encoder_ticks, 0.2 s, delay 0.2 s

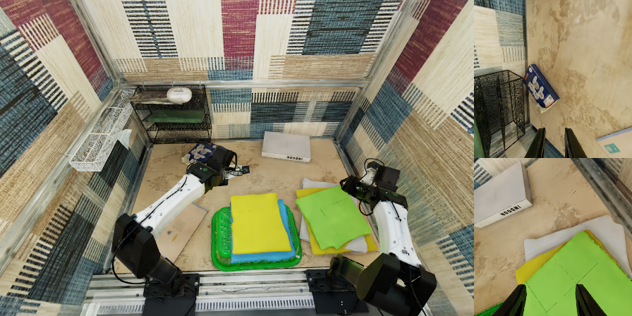R joints -27 64 52 -36 -19 11, 303 -400 186, 69 0 -73, -38 -86 -35, 50. L joints -35 88 79 -41 -21 59, 374 117 222, 68 -4 -74, -74 -7 -67, 20. Camera -112 60 890, 63 -1 -77, -3 -100 -1
1735,2781,2636,1639,1829,2169,50,1651,3052,2947,1576,1805,2725,20

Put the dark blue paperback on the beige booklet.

1735,2781,2636,1639,1829,2169,51,1817,3230,2866,2026,1922,3020,9
